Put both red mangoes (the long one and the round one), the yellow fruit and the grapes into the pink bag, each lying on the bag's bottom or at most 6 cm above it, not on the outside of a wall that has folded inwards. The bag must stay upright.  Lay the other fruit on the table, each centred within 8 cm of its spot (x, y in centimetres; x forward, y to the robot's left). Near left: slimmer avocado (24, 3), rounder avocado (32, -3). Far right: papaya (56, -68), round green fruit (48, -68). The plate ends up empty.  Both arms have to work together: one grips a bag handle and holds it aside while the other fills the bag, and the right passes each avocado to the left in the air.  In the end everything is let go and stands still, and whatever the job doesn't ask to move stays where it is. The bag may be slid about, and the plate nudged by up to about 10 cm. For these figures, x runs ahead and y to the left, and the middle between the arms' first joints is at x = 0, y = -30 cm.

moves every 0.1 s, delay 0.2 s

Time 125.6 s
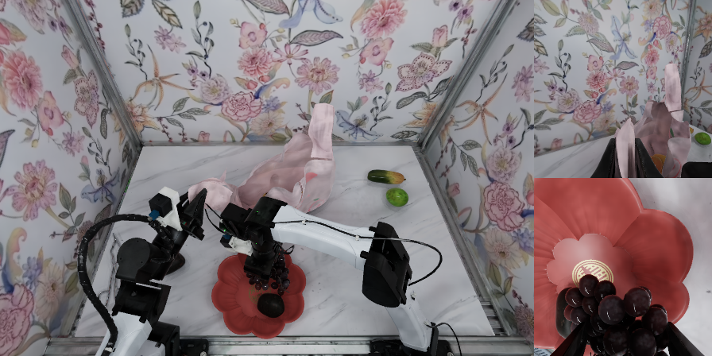C550 R500691331503600506535493594069 L465632350543476587589498455017

R519417506527505516500
R519424508527506516500
R517429510527506516500
R515429511528507516500
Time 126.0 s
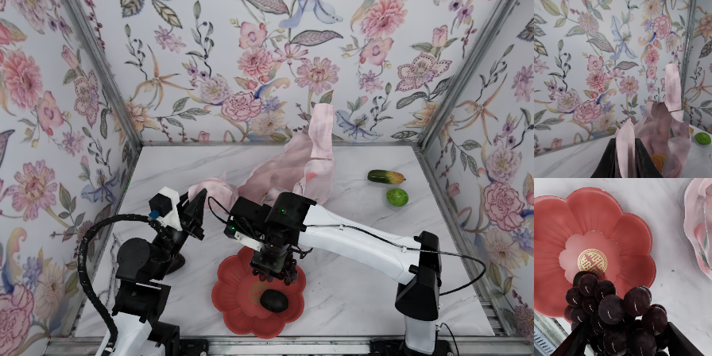C550 R505670329492596527537478590069 L465632350543476587589498455017

R513425512529507518500
R513424516529508520500
R514422519529508521500
R513424530528511523500
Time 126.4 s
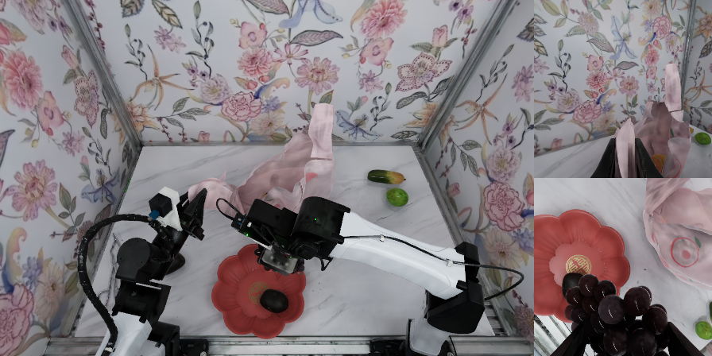C550 R507655329484587547541462583069 L465632350543476587589498455017

R511427538526512525500
R508435546522513525500
R506442551519513525500
R506447551517513523500
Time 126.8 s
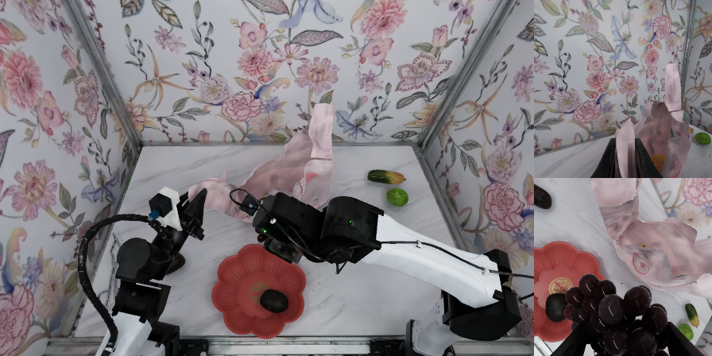C550 R508641335475572564552454572069 L465632350543476587589498455017

R504448549515512523500
R502450549514511524500
R501450551514511524500
R498451552513511525500
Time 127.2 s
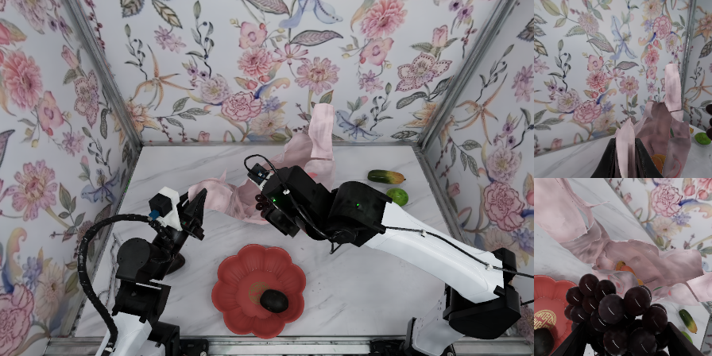C550 R509635349474563573566456561069 L465632350543476587589498455017

R495450551513509526500
R495449548513509526500
R495452545513508525500
R494455539512507524500
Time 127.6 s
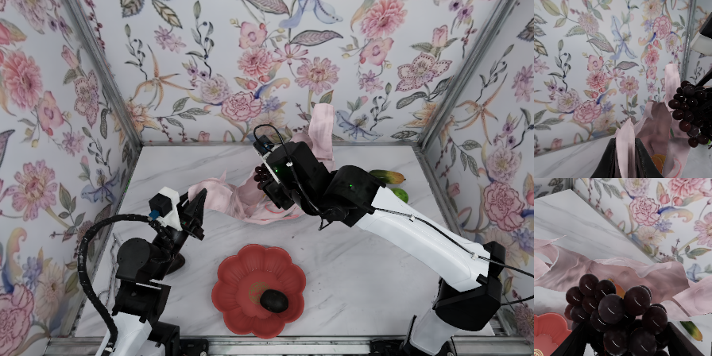C550 R508632364475556579577462551069 L465632350543476587589498455017

R495458533511505523500
R497459528510505521500
R499457522510504519500
R501457520510504518500
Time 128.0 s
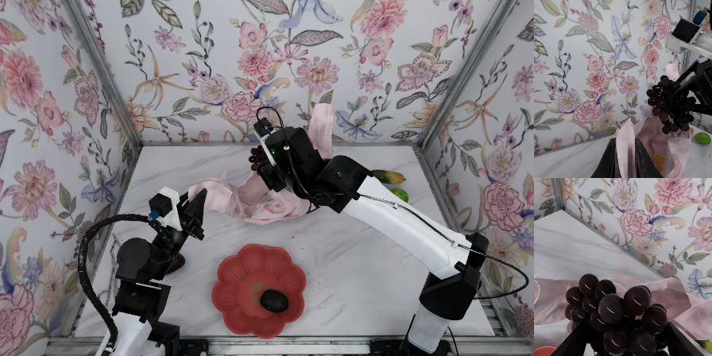C550 R505632374474551582583469546069 L465632350543476587589498455017

R502458517510504517500
R503459517510504517500
R503460517509504516500
R504460517509503516500
